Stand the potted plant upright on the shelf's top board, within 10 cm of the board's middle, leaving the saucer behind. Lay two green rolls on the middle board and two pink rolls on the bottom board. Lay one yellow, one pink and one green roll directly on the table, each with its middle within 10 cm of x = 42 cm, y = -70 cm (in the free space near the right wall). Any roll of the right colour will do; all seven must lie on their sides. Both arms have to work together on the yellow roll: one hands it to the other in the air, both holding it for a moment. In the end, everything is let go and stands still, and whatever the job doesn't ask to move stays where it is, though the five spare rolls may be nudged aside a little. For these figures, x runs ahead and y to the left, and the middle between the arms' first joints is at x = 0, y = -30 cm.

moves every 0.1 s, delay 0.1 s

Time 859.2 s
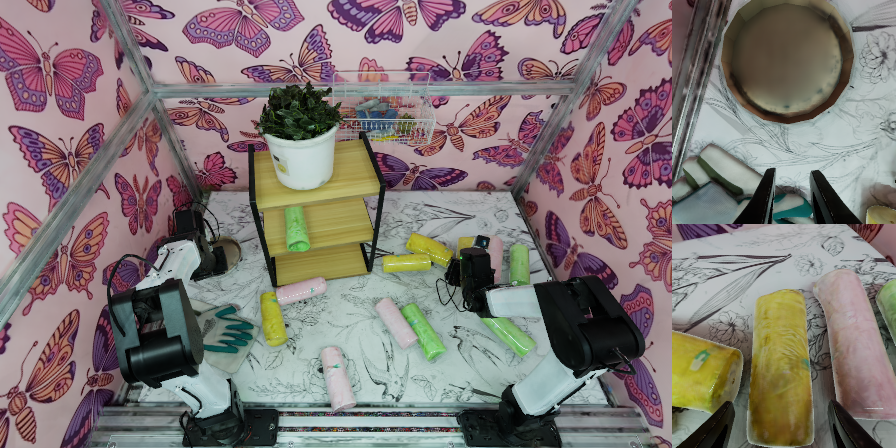C549 R593699385527559576594501466068 L414692376488592537595500531024

R484477476499498499500
R476487469498497499500
R474495464497497499500
R475503460497497499500
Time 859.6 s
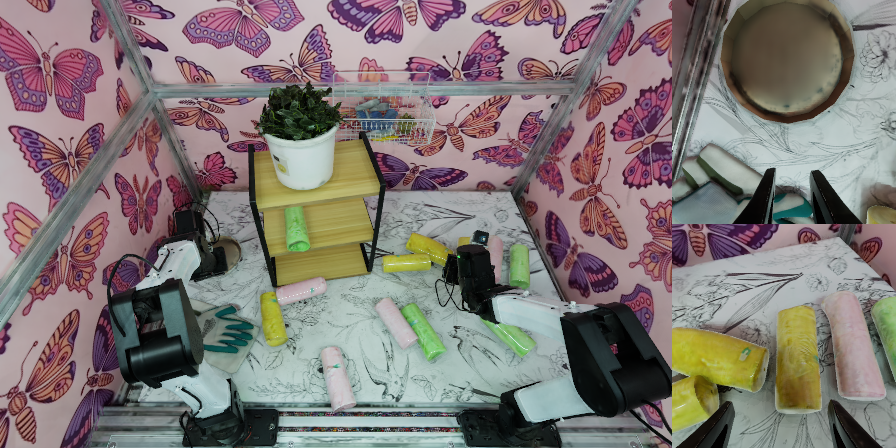C549 R586691380524557579595502470068 L414692376488592537595500531024

R476506458497498498500
R477506459498498498500
R477505461498498498500
R489505471
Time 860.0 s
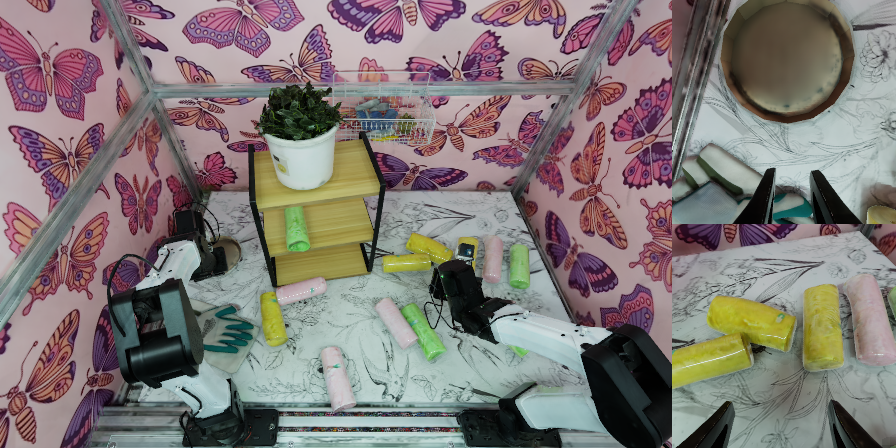C549 R574690370518557580598501478068 L414692376488592537595500531024

R490506471499501498500
R487507469499500498500
R480506463500498498500
R489505472
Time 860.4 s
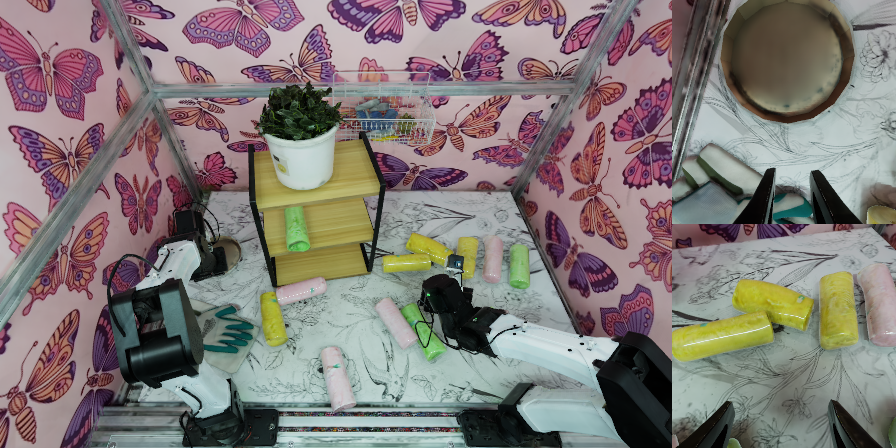C549 R564690360512557581599501484068 L414692376488592537595500531024

R492505473500501498500
R491505471500501497500
R482504465501498497500
R489502475
